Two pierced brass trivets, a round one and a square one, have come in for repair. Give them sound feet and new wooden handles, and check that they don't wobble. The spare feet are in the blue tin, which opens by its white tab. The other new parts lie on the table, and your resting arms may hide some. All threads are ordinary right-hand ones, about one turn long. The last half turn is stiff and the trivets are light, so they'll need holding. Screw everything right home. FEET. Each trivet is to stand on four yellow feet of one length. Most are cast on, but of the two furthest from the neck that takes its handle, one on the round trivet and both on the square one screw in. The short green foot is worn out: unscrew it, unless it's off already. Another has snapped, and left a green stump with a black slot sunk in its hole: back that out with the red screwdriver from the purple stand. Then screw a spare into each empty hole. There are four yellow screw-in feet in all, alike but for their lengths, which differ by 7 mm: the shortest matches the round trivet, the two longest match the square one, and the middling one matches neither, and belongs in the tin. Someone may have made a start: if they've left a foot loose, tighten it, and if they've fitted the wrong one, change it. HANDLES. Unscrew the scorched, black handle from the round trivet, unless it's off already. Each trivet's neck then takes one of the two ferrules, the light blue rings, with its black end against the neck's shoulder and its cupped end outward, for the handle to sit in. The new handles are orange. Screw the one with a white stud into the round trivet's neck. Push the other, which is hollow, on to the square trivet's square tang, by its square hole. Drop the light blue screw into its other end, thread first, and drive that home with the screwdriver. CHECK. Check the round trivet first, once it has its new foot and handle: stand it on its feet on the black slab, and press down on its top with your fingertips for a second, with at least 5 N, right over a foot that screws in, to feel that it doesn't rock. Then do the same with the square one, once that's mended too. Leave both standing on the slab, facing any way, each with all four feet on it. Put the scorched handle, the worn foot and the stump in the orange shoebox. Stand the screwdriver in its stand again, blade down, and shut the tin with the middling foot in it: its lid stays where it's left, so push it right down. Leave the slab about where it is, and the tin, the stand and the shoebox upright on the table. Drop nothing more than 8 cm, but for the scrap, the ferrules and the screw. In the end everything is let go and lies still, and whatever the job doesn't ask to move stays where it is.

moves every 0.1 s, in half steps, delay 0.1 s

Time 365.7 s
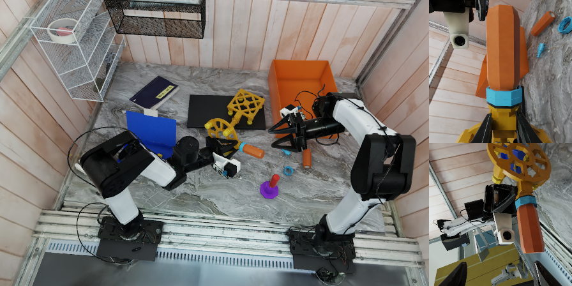C559 R546670358405529491530594481065 L522690365589512545507592461022

R501492498 L503418505523502478490
R500494500 L503430503518502482490
L503448503512500487490
L503472503506500493490
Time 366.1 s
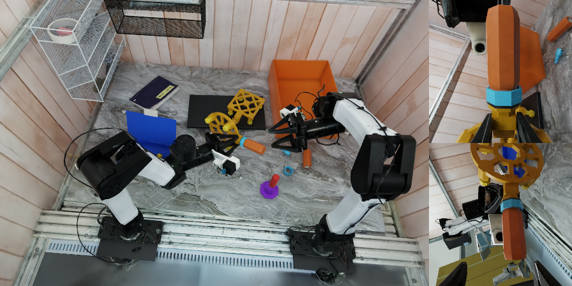C559 R546669358405528490529594481065 L523680366590500544515594469022

L501494502
L502508501
L502510501
L499510502
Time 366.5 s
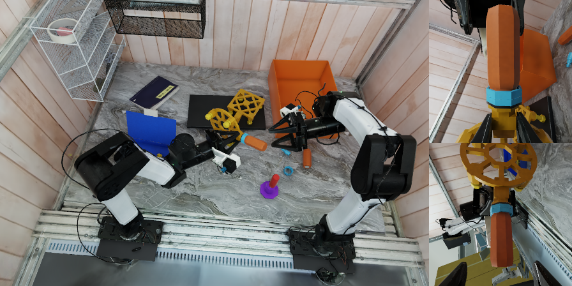C559 R546669358405528490529594482065 L523678366590498544517594471022

L499510502
L500510500
L500510500
L499510502
L500508500
L500506500
hold
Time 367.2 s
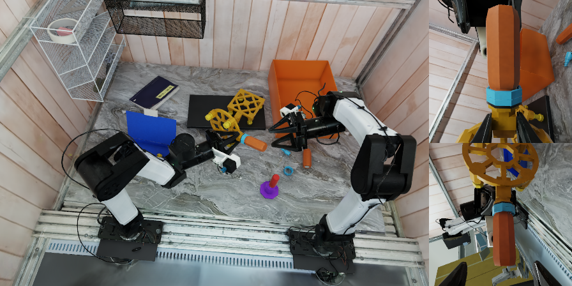C559 R546669358405528490529594482065 L523679366590499544516594470022

hold
hold
R487510500
R474518503499498502500
R463524504501498504500
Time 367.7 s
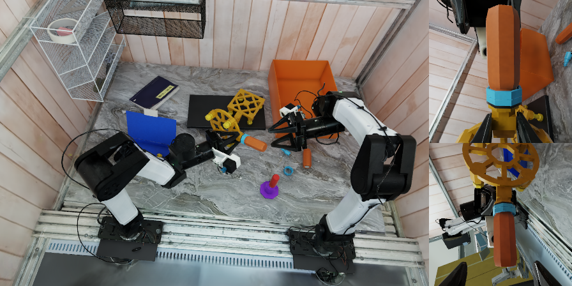C559 R544669358405528489530594483065 L523679366590499544516594470022

R461528505498498506500
R475520507
R479514508
R478510504
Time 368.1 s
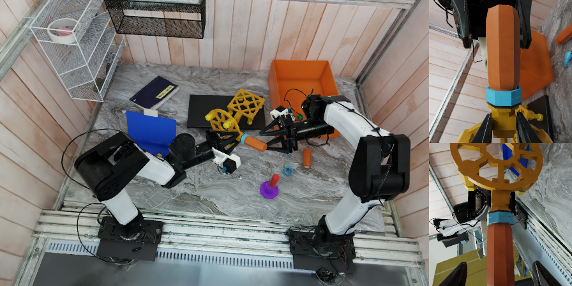C559 R539672358405528487529594484065 L523679366590499544516594470022

R475512501
R475508501
R480508505
R482508505
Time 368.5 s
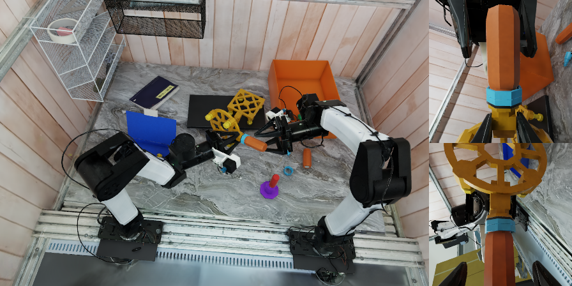C559 R535674357405528487530594483065 L523679366590499544516594470022

R482508503
R482508503
R486506504
R492506506
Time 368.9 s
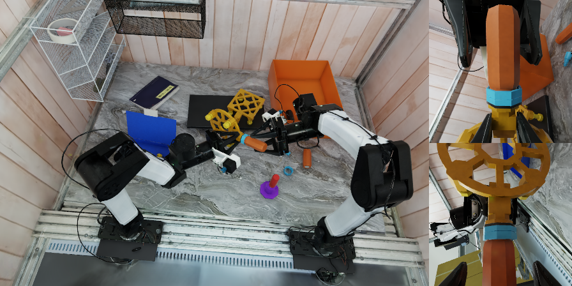C559 R532674357405527487529594482065 L523679366590499544516594470022

R496506505
R499506502
R500506500
R501506498501502502460
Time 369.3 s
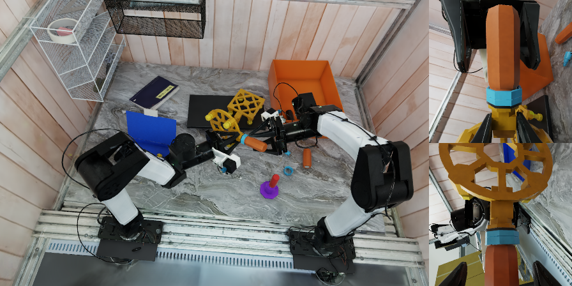C559 R532675358404527488529594482065 L523679366590499544515594470022

R501504498501500502460
R500500500501500502460
R499498502500500500472
R499498502500500500473
